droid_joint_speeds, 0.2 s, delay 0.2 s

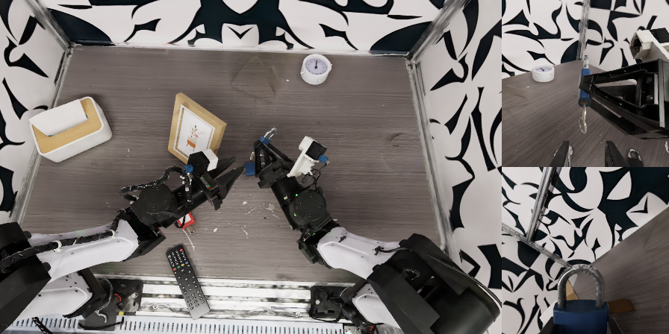R joints 39 90 20 70 12 54, 328 -76 182, 88 47 2, 28 -50 -82, 37. L joints -46 90 26 62 3 -7, 282 -11 173, 63 -77 -7, -76 -63 14, 29. Camera 66 -47 777, 34 0 -94, 3 -100 1

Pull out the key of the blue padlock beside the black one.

[0.00, 0.00, 0.00, 0.00, 0.00, -0.01, 1.00, -0.01, 0.19, 0.19, -0.01, -0.01, 0.00, 0.77]
